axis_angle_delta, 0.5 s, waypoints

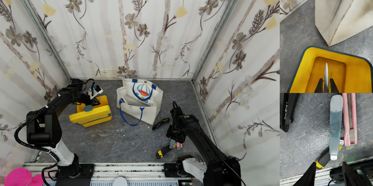R 159 -263 97, 2 5 -100, -43 -90 -6, 48. L 391 224 139, 30 -52 -80, -84 -54 4, 13. Camera -125 -43 891, 63 -2 -78, -1 -100 2

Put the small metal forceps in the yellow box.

right position: -0.7 -1.0 -0.1; rotation: -0.81 0.59 -0.01 3.4; gripper: 5.0
left position: -2.3 4.0 -10.4; rotation: 0.75 0.25 -0.61 20.8; gripper: 0.0
